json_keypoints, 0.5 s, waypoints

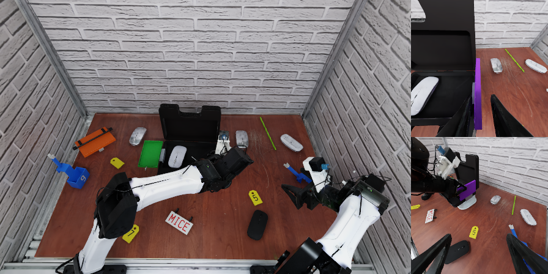R 236 -334 243, 72 56 -41, 61 -79 -1, 92. L 374 -115 183, 86 -7 -50, -7 -100 3, 35. Camera -119 -43 881, 63 -1 -77, 0 -100 2
{"right": {"points": [149.2, -401.2, 291.9, 201.4, -289.7, 243.4, 269.6, -378.0, 242.2]}, "left": {"points": [270.5, -106.3, 242.6, 372.1, -142.4, 183.2, 375.9, -87.8, 181.8]}}

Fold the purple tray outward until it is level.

{"right": {"points": [149.7, -400.7, 292.2, 201.6, -288.9, 243.6, 270.1, -377.7, 242.1]}, "left": {"points": [265.6, -153.8, 222.9, 367.4, -188.1, 162.6, 370.7, -132.1, 162.5]}}
